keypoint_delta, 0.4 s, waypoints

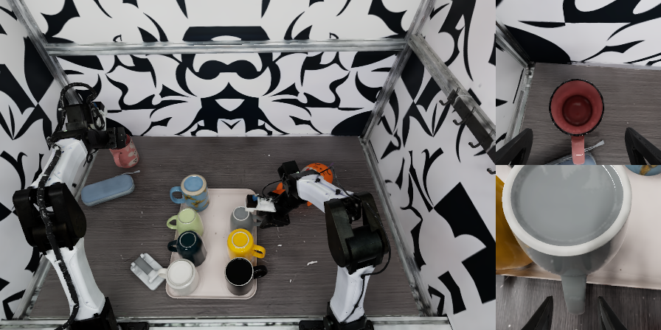R 49 846 442, -57 82 -6, -10 1 100, 44. L -475 720 692, -5 70 71, 100 0 6, 93. Camera 897, 0 78 62, 100 0 0

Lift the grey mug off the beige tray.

R496509502503501492501502501 L497498502504499500495499500
